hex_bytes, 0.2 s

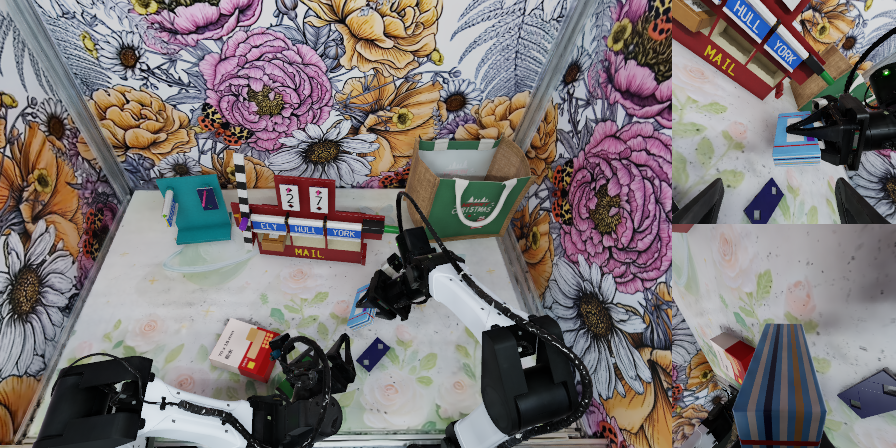R 69 778 423, -63 77 9, 73 63 -28, 24. L -8 740 319, 28 19 94, 73 -68 -8, 80. Camera 885, 1 76 65, 100 -1 0

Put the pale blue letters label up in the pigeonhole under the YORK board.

78773D8A182B7867A1DDE7ED7DE86C818813818261
